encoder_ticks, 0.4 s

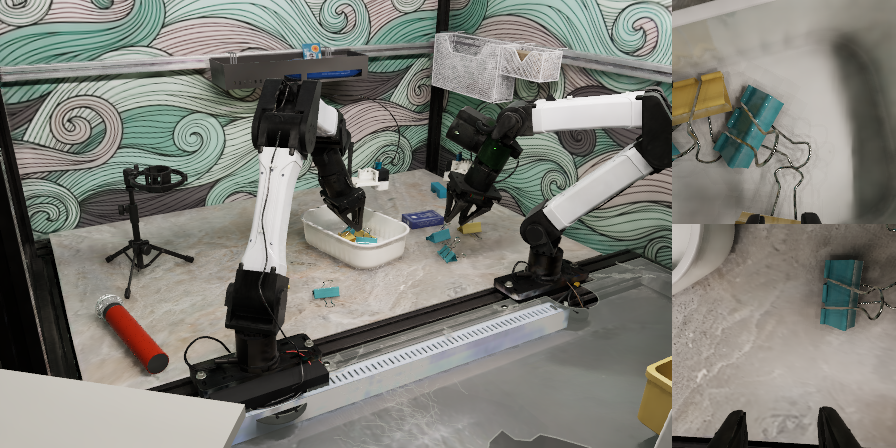R joints 33 47 36 -55 -1 48, 155 -200 118, 33 23 -92, -19 -93 -30, 30. L joints -42 124 99 -52 18 47, 310 -46 76, -5 -37 -93, -100 4 4, 19. Camera -756 567 603, 81 -43 -39, -47 -88 0
2424,2579,2455,1417,2039,2590,30,1567,3459,3170,1457,2251,2584,19

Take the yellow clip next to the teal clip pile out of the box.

2608,3028,2814,1358,2265,2937,74,1626,3349,3240,1400,2187,2363,0
